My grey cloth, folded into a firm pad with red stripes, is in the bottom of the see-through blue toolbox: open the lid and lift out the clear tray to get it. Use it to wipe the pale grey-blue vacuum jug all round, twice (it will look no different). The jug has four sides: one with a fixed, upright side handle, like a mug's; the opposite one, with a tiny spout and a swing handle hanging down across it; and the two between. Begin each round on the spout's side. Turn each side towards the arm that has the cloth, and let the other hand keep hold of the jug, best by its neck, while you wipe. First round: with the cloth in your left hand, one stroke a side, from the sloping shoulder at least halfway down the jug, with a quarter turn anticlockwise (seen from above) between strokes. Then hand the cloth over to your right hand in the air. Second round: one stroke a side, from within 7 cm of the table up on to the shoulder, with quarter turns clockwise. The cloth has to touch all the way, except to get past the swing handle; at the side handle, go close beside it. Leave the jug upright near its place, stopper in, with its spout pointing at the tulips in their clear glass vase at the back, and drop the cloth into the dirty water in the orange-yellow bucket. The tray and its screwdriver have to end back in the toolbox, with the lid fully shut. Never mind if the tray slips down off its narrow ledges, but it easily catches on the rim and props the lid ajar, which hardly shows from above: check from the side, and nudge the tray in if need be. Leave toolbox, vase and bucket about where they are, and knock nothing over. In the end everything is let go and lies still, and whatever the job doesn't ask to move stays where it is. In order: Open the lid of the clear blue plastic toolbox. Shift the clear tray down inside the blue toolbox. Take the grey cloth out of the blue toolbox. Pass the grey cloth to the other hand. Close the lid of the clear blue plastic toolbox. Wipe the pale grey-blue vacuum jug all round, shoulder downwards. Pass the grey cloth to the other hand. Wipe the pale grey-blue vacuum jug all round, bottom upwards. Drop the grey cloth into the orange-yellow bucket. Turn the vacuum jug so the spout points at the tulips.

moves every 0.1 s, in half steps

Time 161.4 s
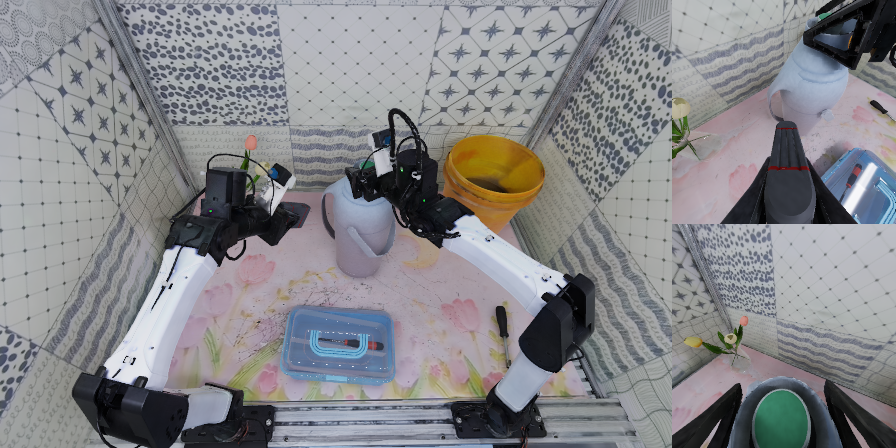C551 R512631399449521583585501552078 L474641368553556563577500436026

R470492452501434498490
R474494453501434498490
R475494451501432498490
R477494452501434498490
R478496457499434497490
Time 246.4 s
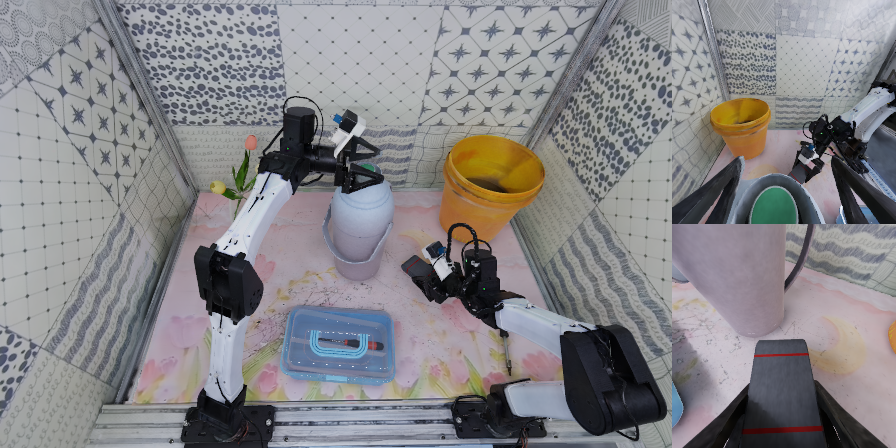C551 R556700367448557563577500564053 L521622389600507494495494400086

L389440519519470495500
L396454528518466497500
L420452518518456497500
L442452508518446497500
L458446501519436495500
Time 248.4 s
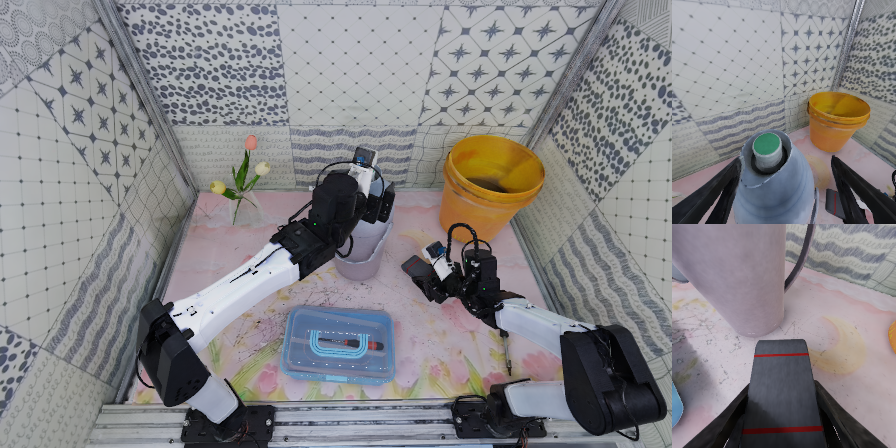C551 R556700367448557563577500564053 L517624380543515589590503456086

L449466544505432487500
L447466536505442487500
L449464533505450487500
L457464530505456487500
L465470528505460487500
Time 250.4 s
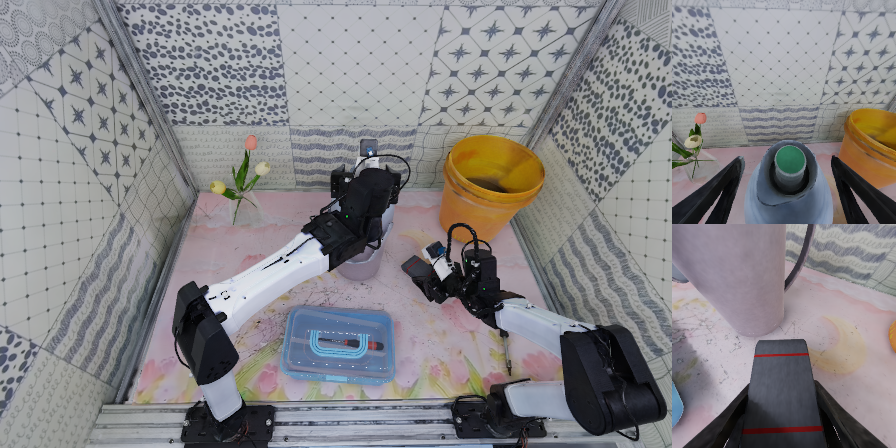C551 R556700367448558563577500564053 L514623387505514599600500495086

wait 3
L506522501495506501500
L510542506488512500500
L509552512487510502500
L508560518486508504500
L508556526487506506500
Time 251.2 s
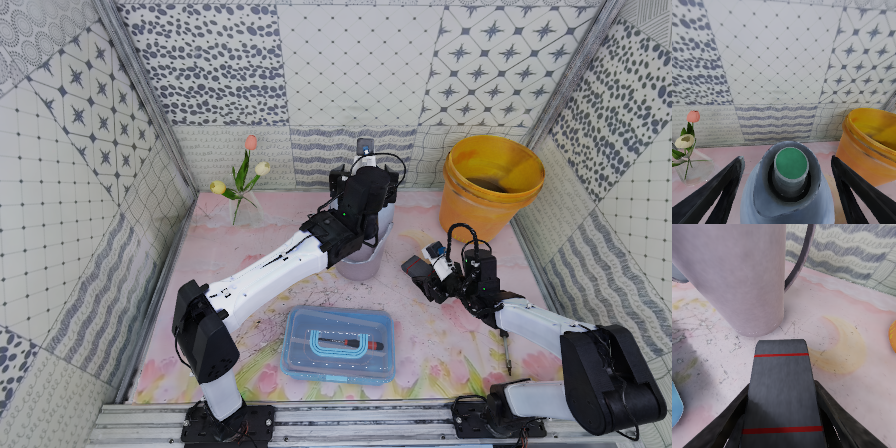C551 R556700367448558563577500564053 L513625389507515599600497493086

L509548528489504507500
L508538526492504507500
L507522520495504504500
L504508516
L504500514
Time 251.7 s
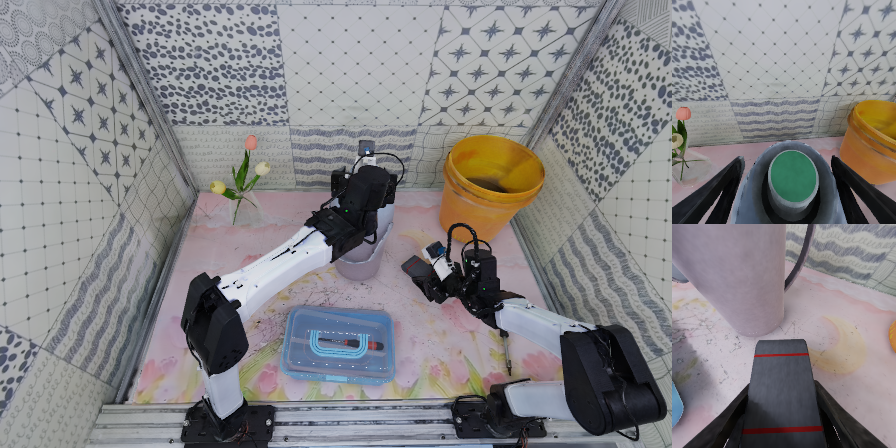C551 R556700367448558563577500564053 L514631394508519598600499492086

L505500515
L504502516
L504504514498500503500
L504506509
L503506502
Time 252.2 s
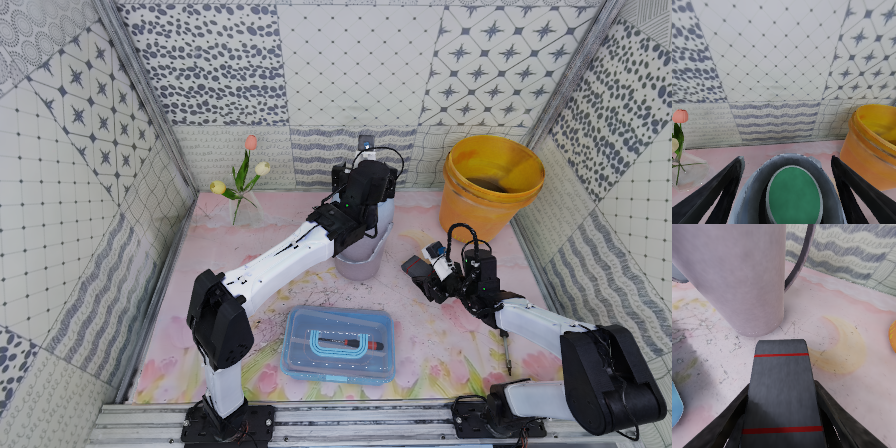C551 R556700367448558563577500564053 L514630397508518598600498493086

L503508499
L503506499
L503508499
L503508499
L501508498
L501506498
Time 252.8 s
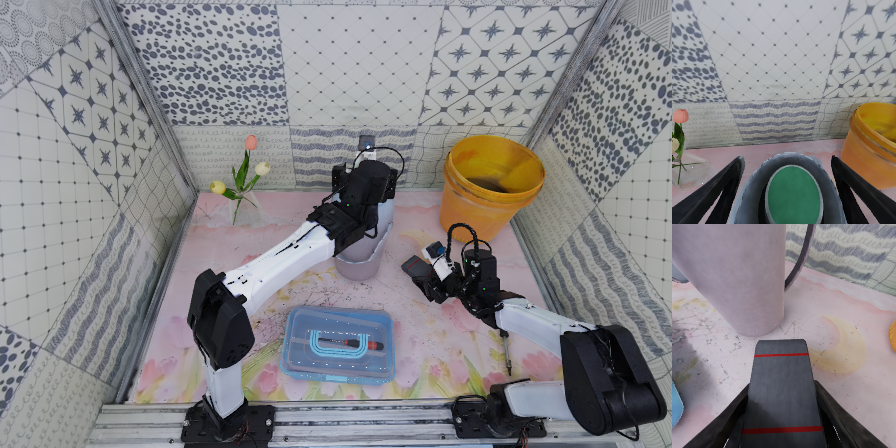C551 R556700367448558563577500564053 L514631397507519598600499493086

hold
hold
hold
hold
L500500500500500500477
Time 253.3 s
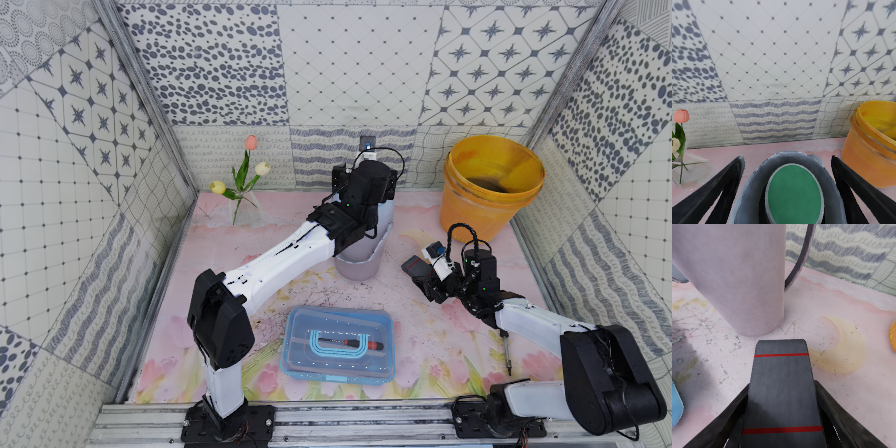C551 R556700367448558563577500564053 L515631397508520598600500492083

L500500500501500498477
L498500499500500500485
L498500499500500500485
L498500499500500500485
L510494499500514500490
L523486497500528500490
L526486494501542498490
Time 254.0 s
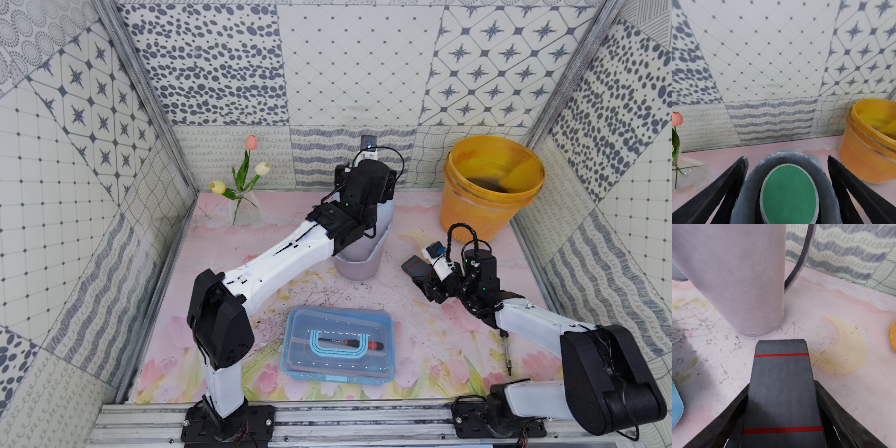C551 R556700367448558563577500564053 L516631398513520597599501487079

L531486490503554499490
L536486482503562499490
L542486476504568498490
L545488471502570497490
L546488464503572499490
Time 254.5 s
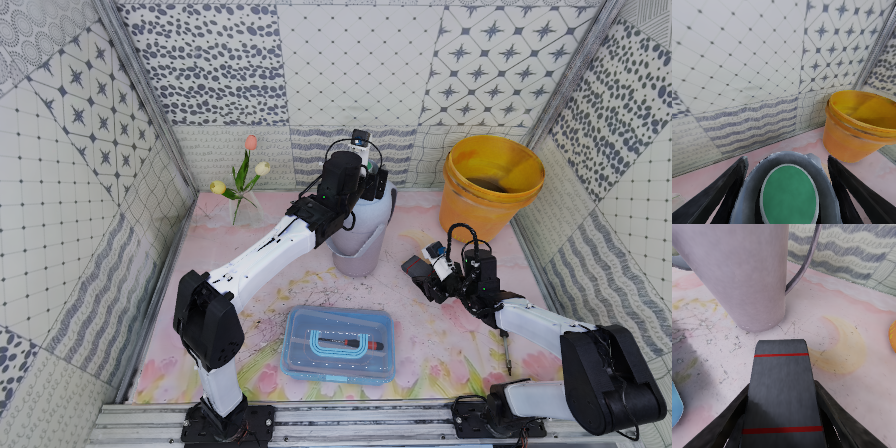C551 R556700367448558563577500564053 L516631400538521590592500461079

L547488458503572499490
L545490454503572499490
L540490451503572499490
L534492450500572500490
L531492451500570500490
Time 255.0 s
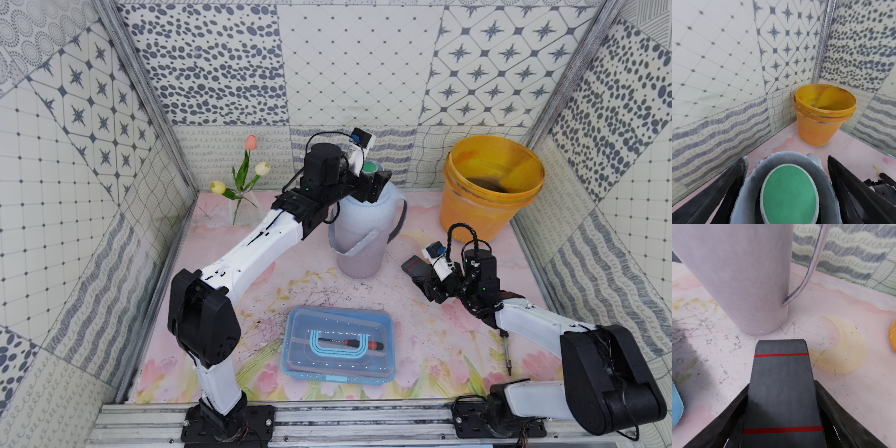C551 R556700367448558563577500564053 L521631397568521570572500430079

L523494456500568500490
L519494463500566500490
L518494464501564498490
L518496462499566497490
L517498459498566499490
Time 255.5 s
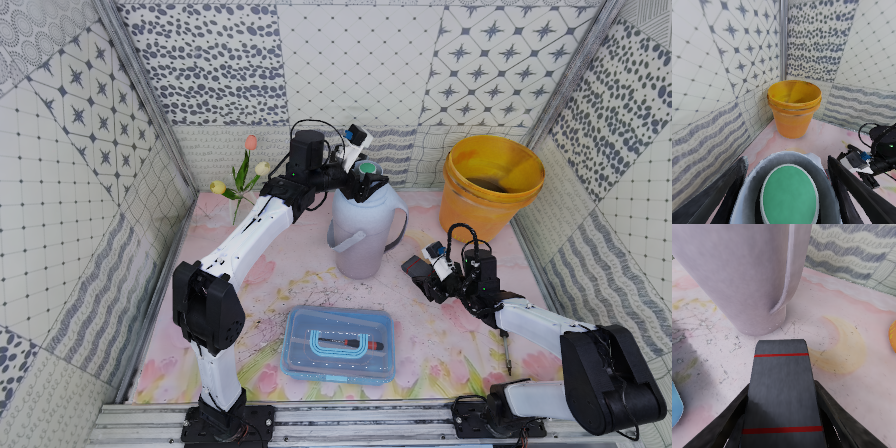C551 R556700367448558563577500564053 L521631396587522544545500411079

L517498459497566498490
L513500457497564498490
L512500459498562496490
L510500462499560497490
L509500468499550497490
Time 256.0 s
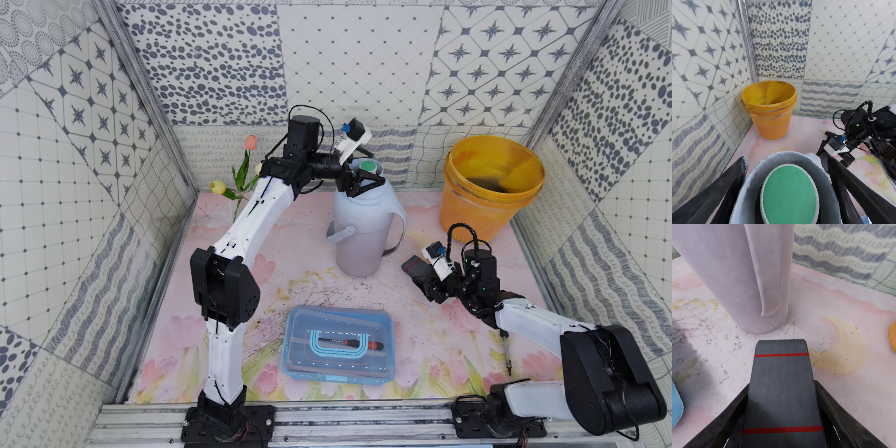C551 R556700367448558563577500564053 L522631396596522517517500401079

L507500472500542496490
L505500468499530497490
L504500470499524497490
L502500473499518497490
L501500478499514497490
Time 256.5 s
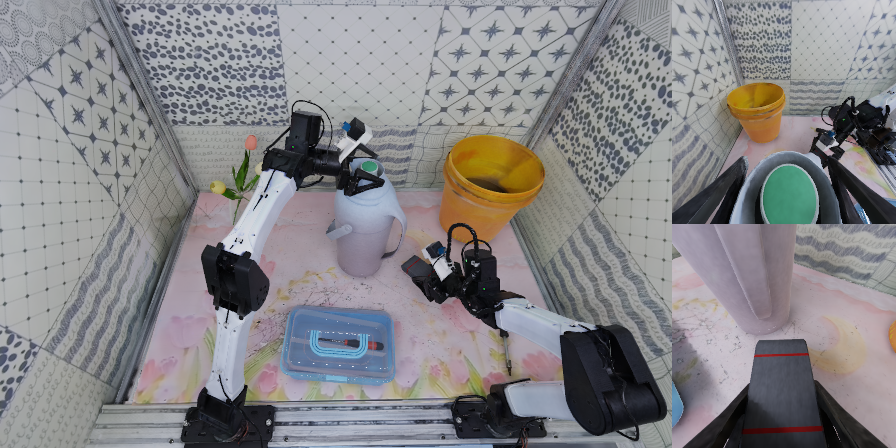C551 R556700367448558563577500564053 L523631394598521506506501400079

L501500482499510497490
L500500484499510497490
L501500487498508499490
L500502488497506498490
L500502493
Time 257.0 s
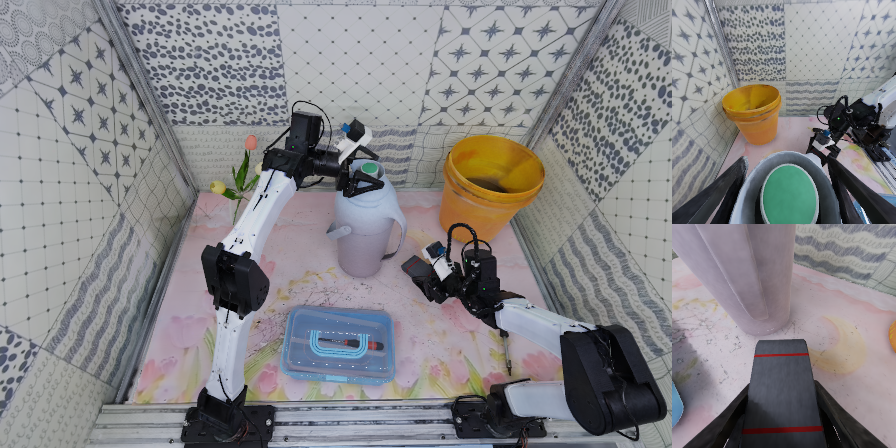C551 R556700367448558563577500564053 L523631393598520502501502400079

hold
hold
hold
hold
hold
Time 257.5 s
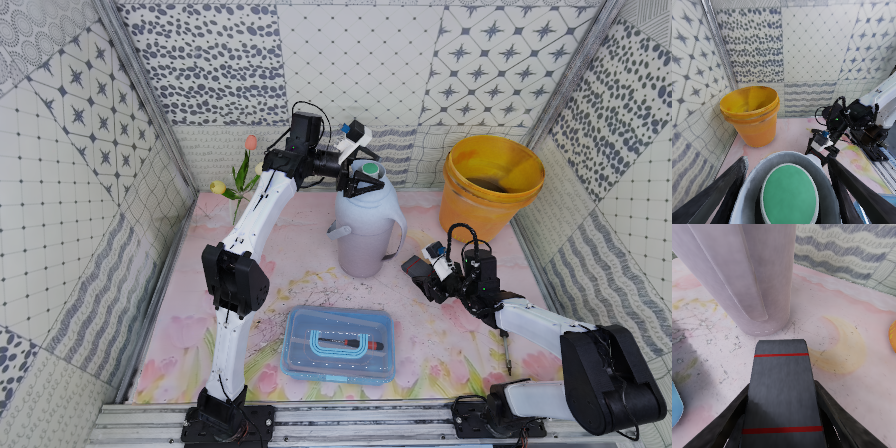C551 R556700367448558563577500564053 L523630392598518500500502400079

hold
hold
R497510526504484500490 L500508504
R492520553508468502490 L501514505
R488530572508460502490 L502514508
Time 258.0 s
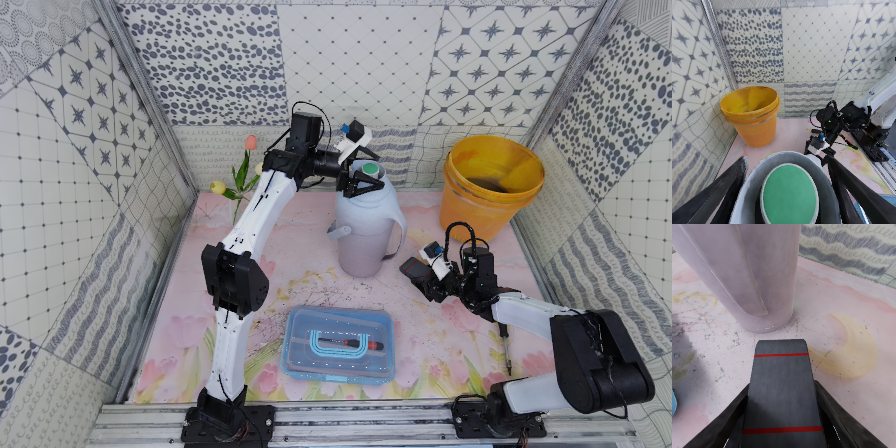C551 R556706370444560557573502569053 L523630392598518500500502400079

R483522581513460505490 L504514509
R472508576518462506490 L504514509
R467506573515466506490 L504512509
R459508562511478504490 L504514509
R455510550509488505490 L504514509
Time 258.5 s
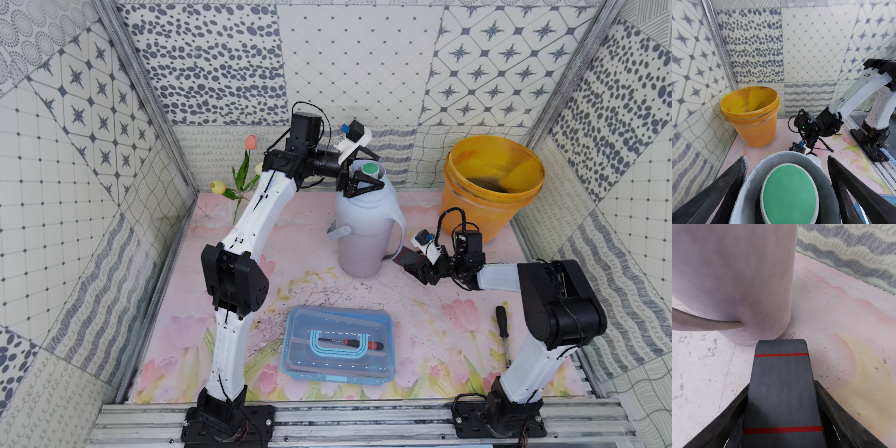C551 R553711384435557549561501580053 L523630392598518500500502400079

R459504527502494504490 L505512507
R461496512496494502490 L506512506
R478470506495496501490 L507512504
R490452501490498501490 L506512501
R493424496492498502490 L504512500
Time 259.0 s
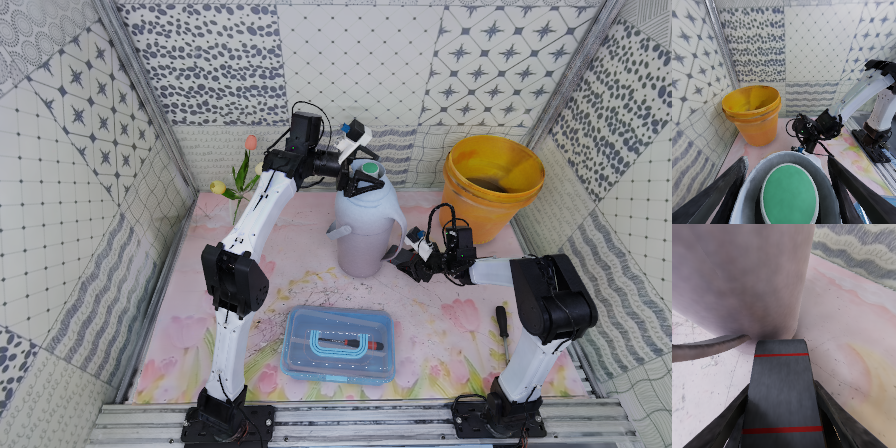C551 R547710385433559545557503582053 L523631393598519502502501400079

R495400493493498500490 L503512502
R495412493 L504512500
R500414488492498498490 L504510500
R501418482487498495490 L504510498
R502426480486498492490 L504510498
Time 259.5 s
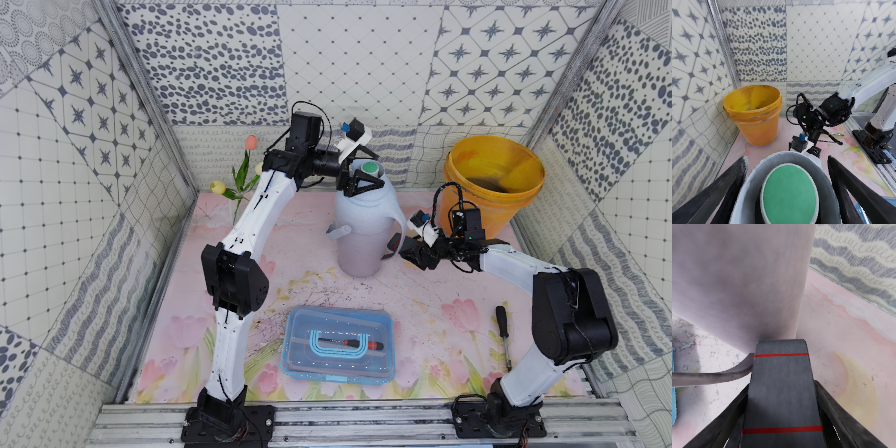C551 R548693385434561543558504581053 L523631393598519503503501400079

R505420480486498487490 L504510498
R506420478484498484490 L504510498
R508422479482498483490 L504510498
R509416480484498484490 L504510498
R507414476484498484490 L504510498
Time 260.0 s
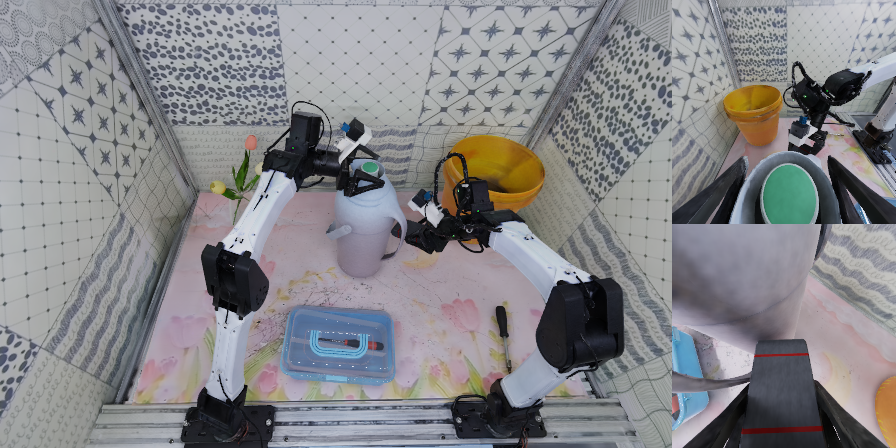C551 R548678385439568540558504581053 L523631394598519503503501400079

R507418476486498485490 L504510498
R506422478484498484490 L504510498
R502430480481498484490 L504510498
R502450485481498484490 L504510498
R494456490480498486490 L504510498
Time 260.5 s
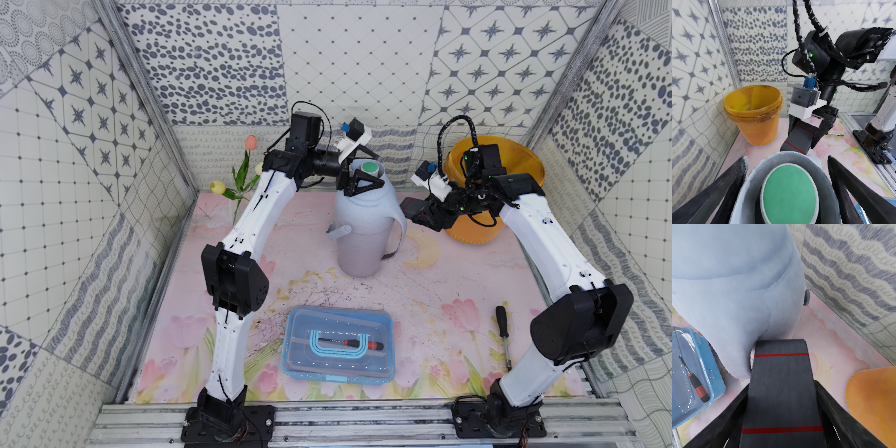C551 R548656385444573539558501582053 L523631394598519503503501400079

R492454491480500486490 L505510496
R492466493481500489490 L505510496
R483462502490498494490 L502510497
R474460508492498498490 L501510498
R480468511494500499490 L501510498
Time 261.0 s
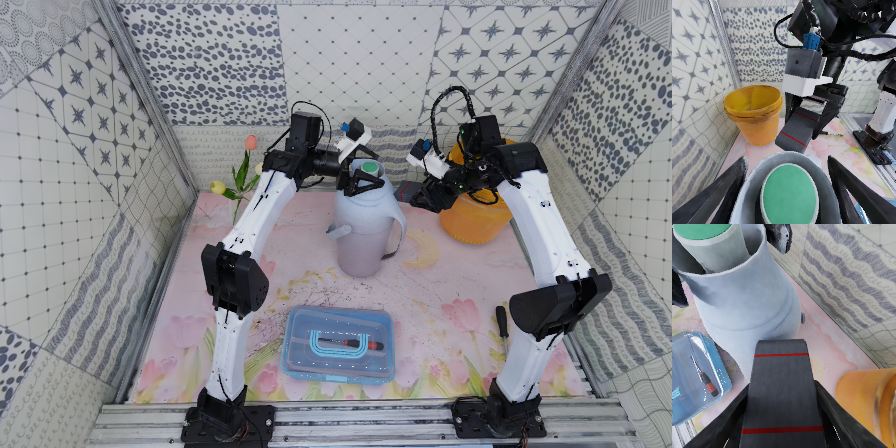C551 R545643388447575538557498582053 L523631394598519503503500400079

R496478511499500502490 L500508500
R512488507505500503490 L499508502
R538502490509504508490 L499508502
R557508473514506513490 L499508502
R558496469518506513490 L499508502
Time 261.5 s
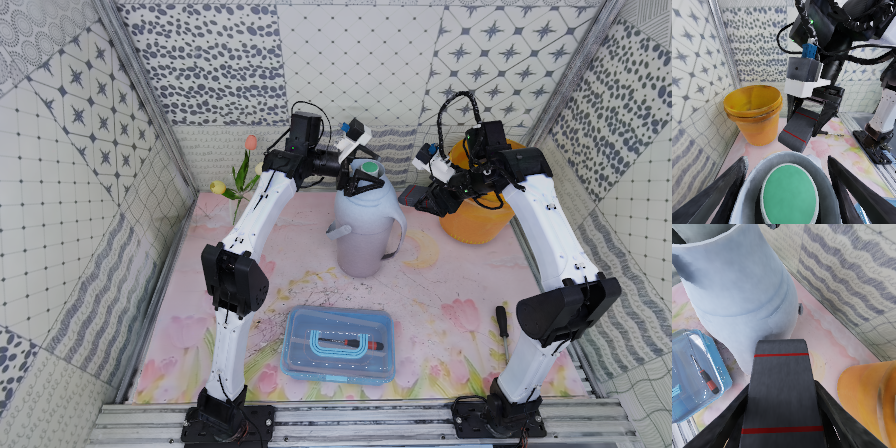C551 R550647384447576538560501580053 L523631394598519503503501400079

R550482478528508516490 L499502502
R540496484530508515490 L499498502
R530514485521506512490 L499496502
R518530497520506514490 L498496499
R508538509521508515490 L498496499
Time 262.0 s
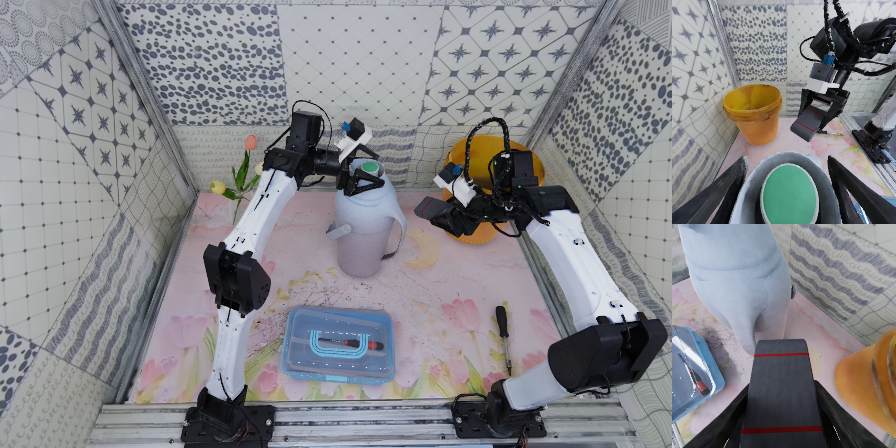C551 R558653378446569549564496576053 L523631394598519502502500400079

R502548508520508514490 L498496499
R501546510520510514490 L498496499
R502540513521510515490 L498496499
R504538509521510515490 L498496499
R505542507520510514490 L498496499
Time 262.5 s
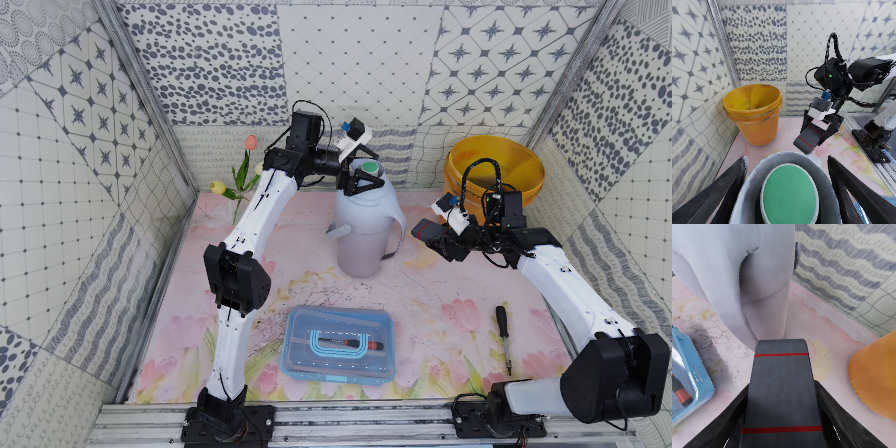C551 R559670375446564554568497573053 L523631394598520502502500400079

R505544507518512513490 L498496499
R506548506518512513490 L498496499
R502550504515514511490
R500550500513514510490 L500496500
R499546502514516508490
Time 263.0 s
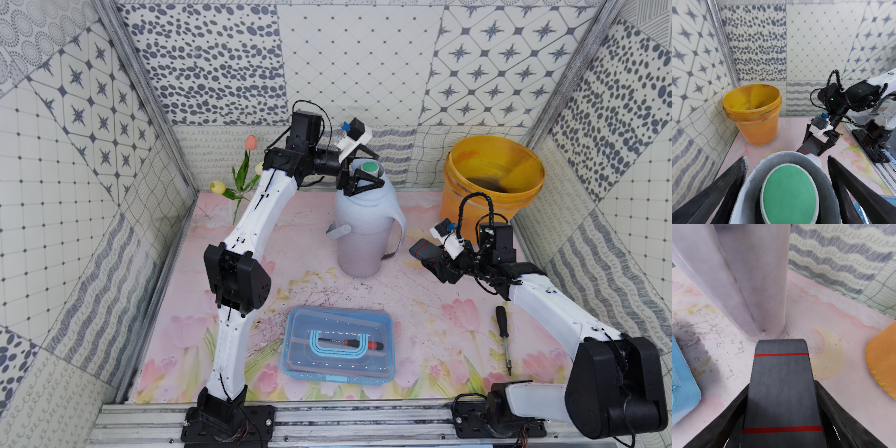C551 R560687371447562558573500568053 L523631394598520502502500400079

R497528505512514507490
R496520507513512505490
R497514510513512505490
R494518506510510503490
R496508507507508504490
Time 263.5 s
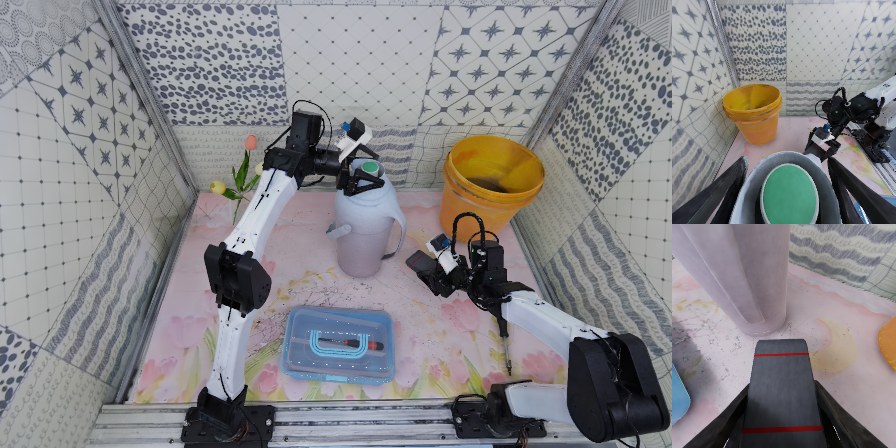C551 R558696368448560561576500564053 L523631394598520502502500400079

R498504511507508504490
R499506509507508504490
R498516503503508502490
R499516502502506501490
R500514504503506502490
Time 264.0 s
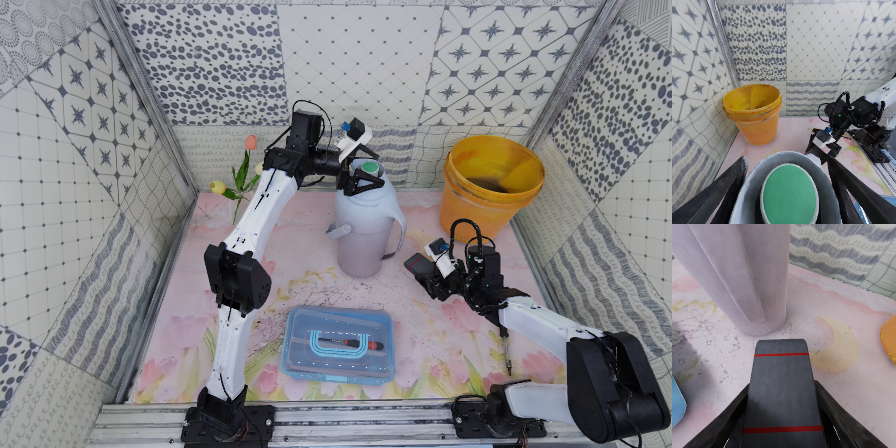C551 R558698368449558563578500563053 L523631394598520502502500400079

R500516504503506502490
R498518503502506501490
R500514504
R500506507
R502502508
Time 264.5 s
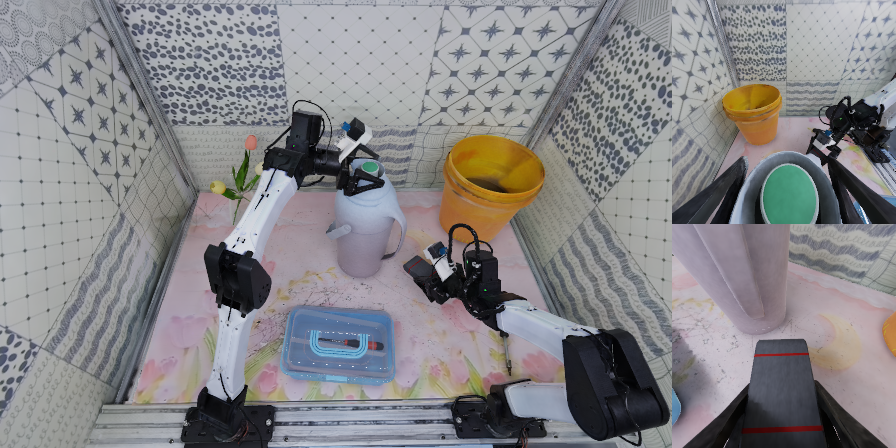C551 R557700367450558564579499561053 L523631394598520502502500400079

R500502507
R500502507
R501504505
R501504505
hold
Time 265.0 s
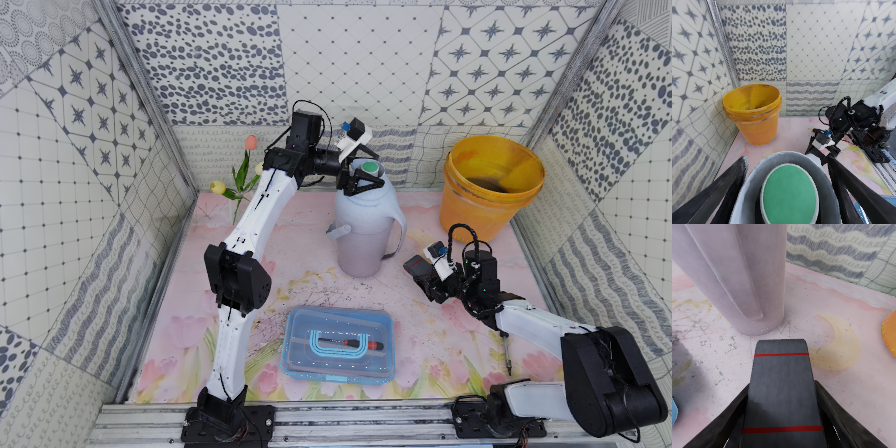C551 R557701368451558565580499561053 L523631394598520502502500400079

hold
hold
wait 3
L499496497
L499494497499500502490
L499492497499500502514
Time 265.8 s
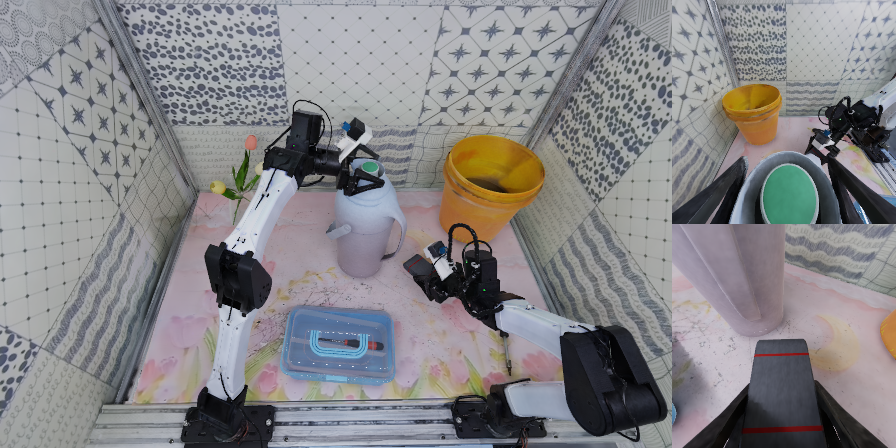C551 R557701368451557566580499560053 L523631394598520502502500400079

L498488499498500499509
L498474499500500496507
L500460507507498492500
L500436507510500483500
L499416506516500477500
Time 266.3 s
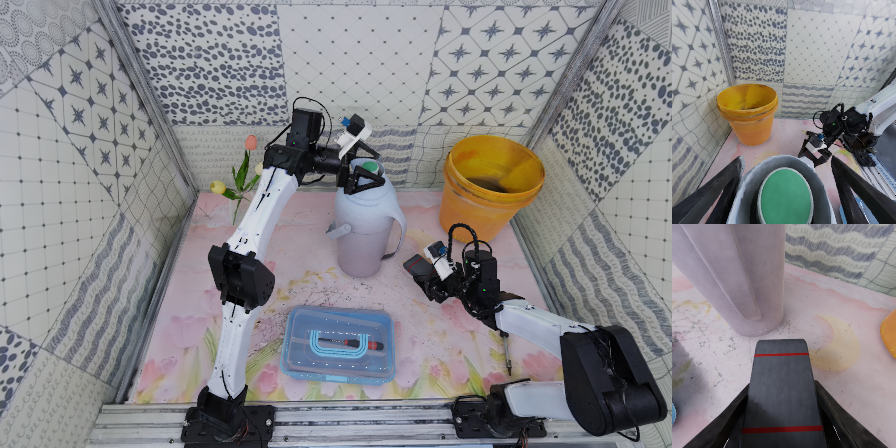C551 R557701368451557566580499560053 L524629393598517498500491400086

L494402506521498473500
L489388503523498472500
L467390501530494476500
L444390497537492480500
L419412499539478488500
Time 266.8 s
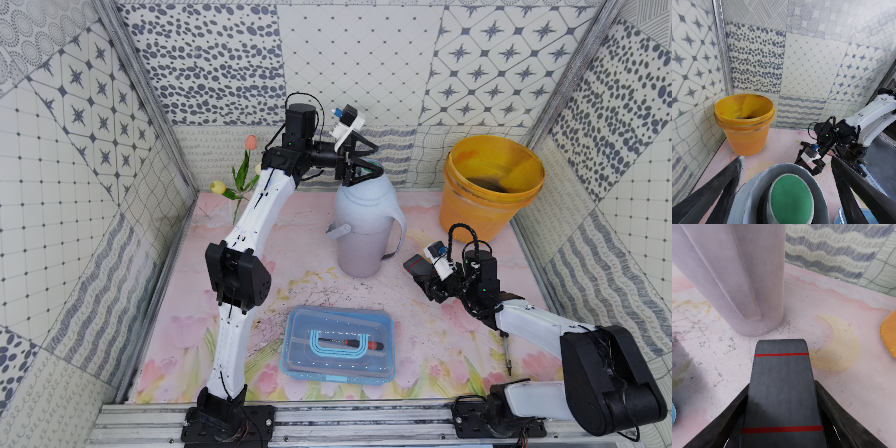C551 R557701368451557566580499560053 L521624395600508496497486401086

L404426502541468494500
L424432500540468495500
L445424496544458496500
L464428495541448496500
L475434495537438496500
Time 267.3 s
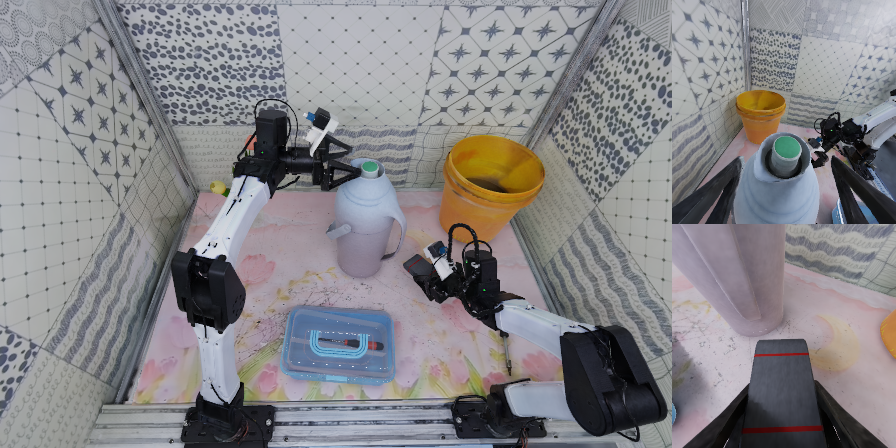C551 R557701368451557566580499560053 L508624393599510513515486402086

L482424499540432495500
L487420502540430495500
L484422507538426494500
L479426513534424494500
L475430515531422495500
